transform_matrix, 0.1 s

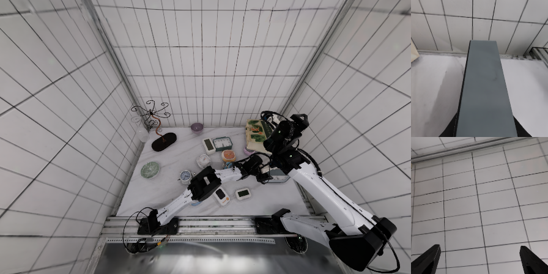R 333 -336 436, 62 -78 3, -17 -10 98, 93. L 255 -344 72, -4 -92 -39, -100 0 9, 41. Camera -54 60 800, 65 0 -76, 0 -100 0
right matrix: 0.765 -0.166 0.622 0.333 0.615 -0.095 -0.782 -0.336 0.190 0.981 0.029 0.436; gripper: 0.093
left matrix: 0.076 -0.996 -0.038 0.255 -0.395 0.005 -0.919 -0.344 0.916 0.085 -0.393 0.072; gripper: 0.041

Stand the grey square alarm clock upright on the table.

right matrix: 0.765 -0.167 0.622 0.333 0.615 -0.096 -0.782 -0.336 0.190 0.981 0.030 0.436
left matrix: 0.084 -0.996 -0.043 0.254 -0.420 0.004 -0.908 -0.341 0.904 0.094 -0.418 0.061; gripper: 0.000
